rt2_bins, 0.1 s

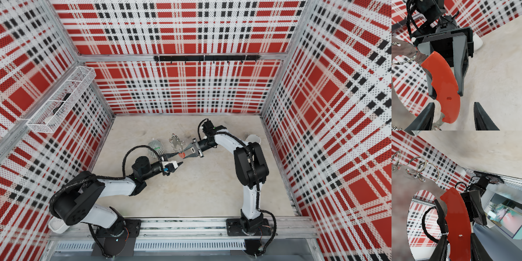R 290 -3 180, -34 91 -25, -75 -42 -50, 29. L 278 24 165, 50 -86 -8, -68 -34 -65, 49. Camera -127 -66 875, 64 0 -77, 0 -100 -1

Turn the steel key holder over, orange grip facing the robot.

0 128 128 128 128 128 128 255 129 127 128 127 128 128 119
